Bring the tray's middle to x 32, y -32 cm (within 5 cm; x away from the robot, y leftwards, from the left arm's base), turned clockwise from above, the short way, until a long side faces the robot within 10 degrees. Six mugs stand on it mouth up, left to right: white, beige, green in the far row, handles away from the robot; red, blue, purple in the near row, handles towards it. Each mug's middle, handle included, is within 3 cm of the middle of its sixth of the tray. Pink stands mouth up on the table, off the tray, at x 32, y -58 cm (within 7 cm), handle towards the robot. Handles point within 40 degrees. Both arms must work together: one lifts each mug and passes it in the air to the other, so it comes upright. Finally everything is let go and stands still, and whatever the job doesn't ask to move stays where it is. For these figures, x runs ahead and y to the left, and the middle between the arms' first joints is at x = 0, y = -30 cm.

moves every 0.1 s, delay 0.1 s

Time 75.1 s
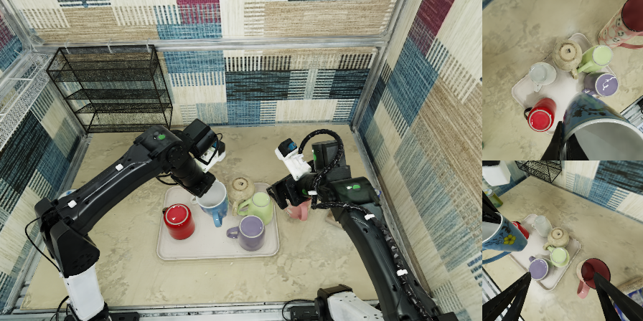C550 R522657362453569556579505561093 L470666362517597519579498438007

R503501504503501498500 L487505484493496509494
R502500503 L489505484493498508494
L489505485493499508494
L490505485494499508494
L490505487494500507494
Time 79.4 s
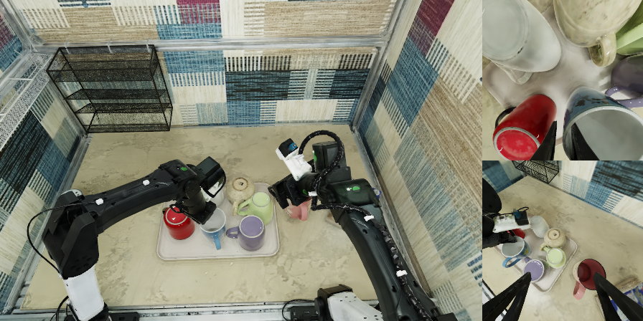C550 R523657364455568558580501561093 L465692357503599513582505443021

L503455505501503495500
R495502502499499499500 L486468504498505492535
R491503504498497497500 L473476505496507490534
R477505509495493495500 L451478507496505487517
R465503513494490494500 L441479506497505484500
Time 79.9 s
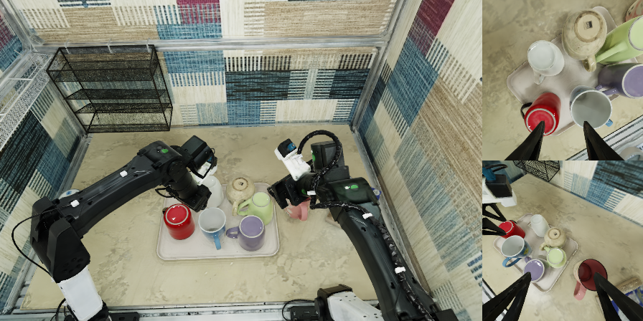C550 R521660364454571554578503563093 L458677362514598516582498443055

R451502515495486492500 L439480500500506482500
R445505514495485491500 L443479497504507481500
R439510509495484490500 L450480492509508481500
R438514507495484489500 L455479491513509481500
R436519501496484488500 L460480488516509483500
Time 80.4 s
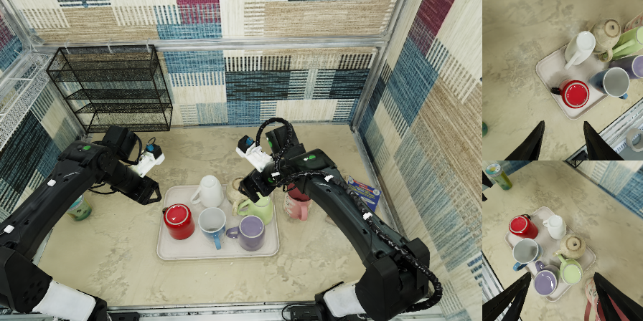C550 R496665368451580534561504579093 L428669360532592523583485446055

R434522497496484487500 L462479488519509484500
R432527489497483487500 L468481485523509487500
R431530484498483486500 L471481483525508489500
R436532479499483487500 L476484482525506492500
R440531476500484488500 L478485484525504495500
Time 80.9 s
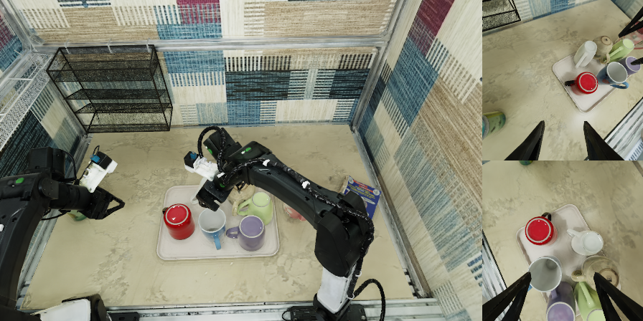C550 R466677363457589516540503592093 L409663351540579547583490445055

R456524480501488491500 L485489489520503497500
R469517485501492493500 L489492492516503498500
R485508494502496496500 L497494499511504497500
R493502500502498497500 L501496502507504497500
R497500501502499498500 L504496505505505497500
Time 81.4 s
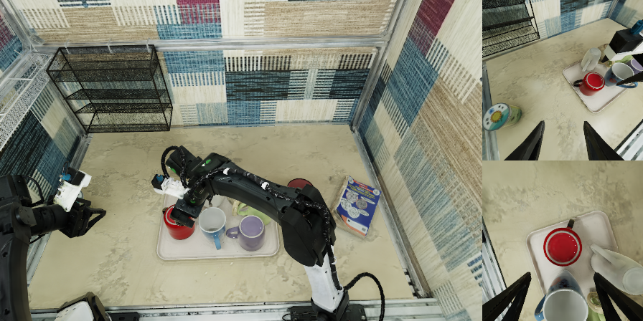C550 R454684356461592509529502596093 L402662346538570560585500447055

R497500501502499498500 L504495505504504497500
R498501501502499498500 L503496505503504497500
R498501501502499498500 L503496505503503497500
R498501500502499498500 L502497504502502497500
R498501499 L502498503501502498500
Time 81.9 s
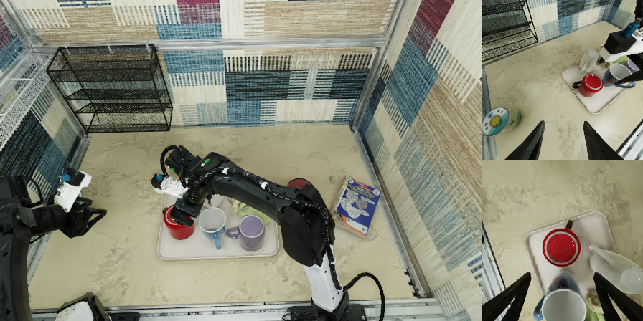C550 R454684357462592511529501596093 L403661347541568561583500445055

L501499502
hold
hold
hold
hold
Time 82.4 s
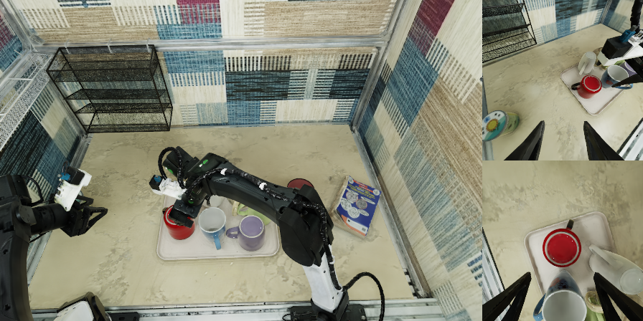C550 R454684357463592511528500596093 L403661348543567561582499443055

R498501502501500501500
R495501503501500502500
R491510505502500503500
R486518506502500503500
R483531507
R482541506
R482547505
R482546505500501500500
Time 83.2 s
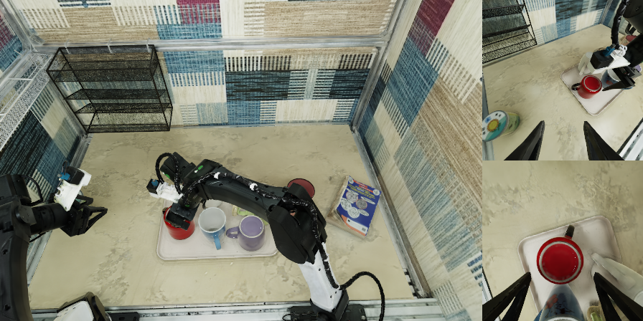C550 R449695359462592512527499596093 L403661348542567561582499443055

R484540504500501501500
R487535503500501500500
R493525501
R496517500499501500500
R499509500
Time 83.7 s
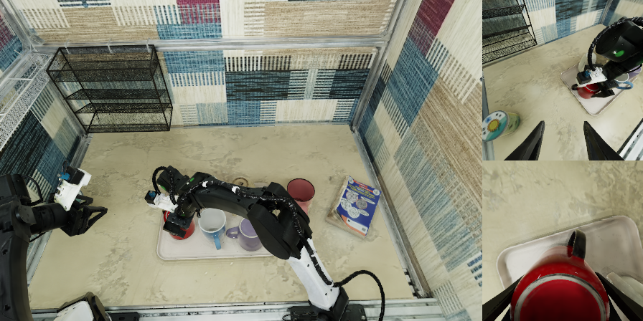C550 R445707360464593511526499596093 L403661348542567561582499443055

R500507499
R500505499499502501460
R500504499499502501460
R500504500499502501460
R500504500499502501460
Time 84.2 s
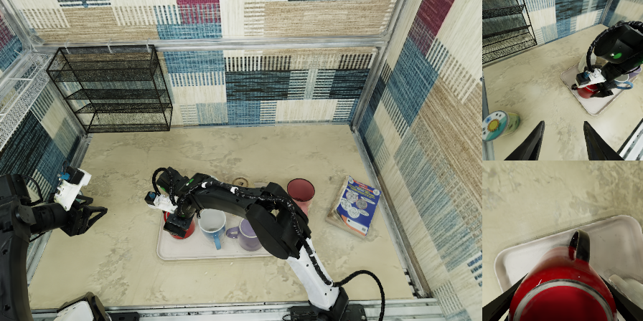C550 R444707359464593511526499596087 L403661348542567561582499443055

R500504500499501501460
R500504500
R500504499
R503505498499501500490
R505505496498501498490
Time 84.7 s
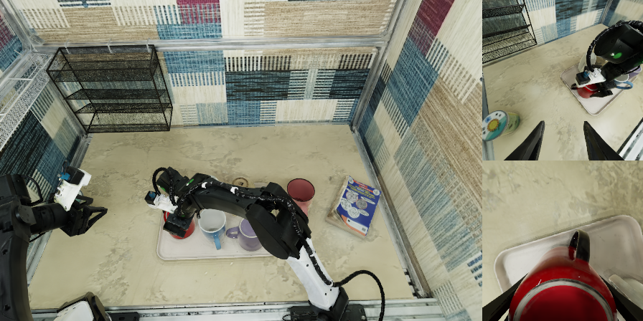C550 R444707360464592511527499596087 L403661348542567561583499444055

R508496493497500496490
R512486491495500494490
R505465494498498499490
R495443500502495504490
R480429513510488517490
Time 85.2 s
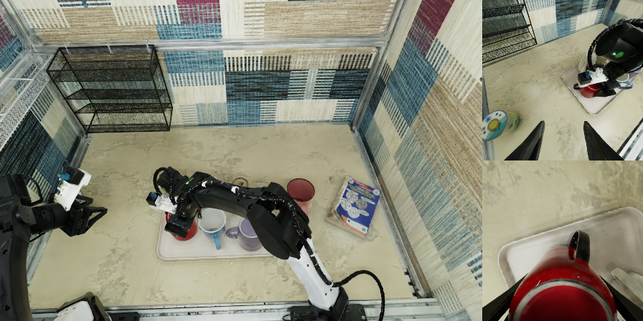C550 R447705358468594508527501596087 L403661348542567561583499444055

R470419522518481527490
R478420526525475532490
R486415530531472536490 L500500500500499499500
R497411531538471537490 L504498501498499496500
R498406529543470538490 L508497501496499492500
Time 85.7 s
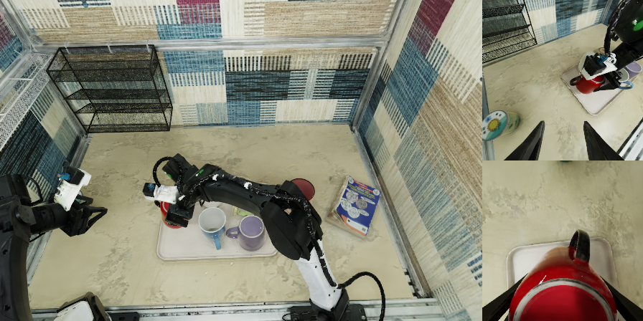C550 R444692365444581513506488599087 L403661348542567561583499444055

R502402522550470537490 L519490506492500485500
R505398516554470536490 L531485510488502478500
R512395508560471534490 L545479515482505472500
R517393503564472533490 L553476517478507469500
R524395493568474531490 L560476515473507469500
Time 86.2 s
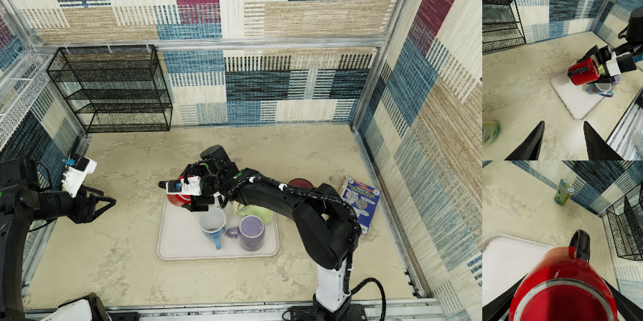C550 R453677371417552523487443581087 L414655353559565548577473442055

R530397487571477529490 L564476512470507470500
R536402477574479526490 L567478507466508473500
R539405469577481523490 L569480505464508475500
R542412460580484521490 L571484500461508478500
R545419452582487519490 L572486495458508481500
